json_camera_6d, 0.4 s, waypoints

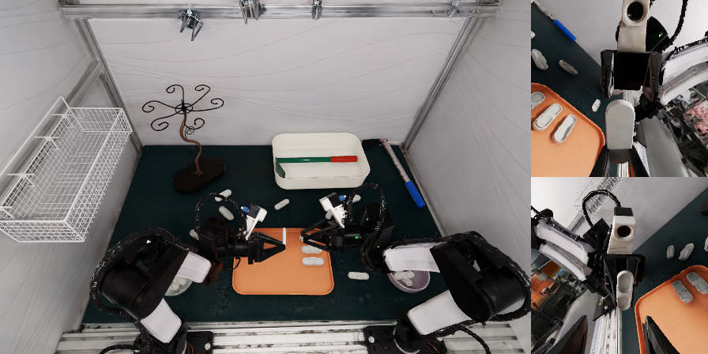R 112 162 757, -100 4 -1, -1 -9 100, 51. L 39 189 767, 100 0 8, 8 7 -99, 18. Camera 865, 1 -65 -76
{"right": {"position": [0.112, 0.162, 0.757], "rotation": [-0.044, -0.995, -0.090, -0.014, -0.089, 0.996], "gripper": 0.051}, "left": {"position": [0.039, 0.189, 0.767], "rotation": [0.008, -0.998, -0.068, 0.078, 0.069, -0.995], "gripper": 0.018}}

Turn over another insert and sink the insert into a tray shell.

{"right": {"position": [0.105, 0.152, 0.751], "rotation": [-0.013, -0.989, -0.150, -0.022, -0.149, 0.989], "gripper": 0.052}, "left": {"position": [0.050, 0.177, 0.753], "rotation": [-0.007, -0.988, -0.152, 0.031, 0.152, -0.988], "gripper": 0.012}}
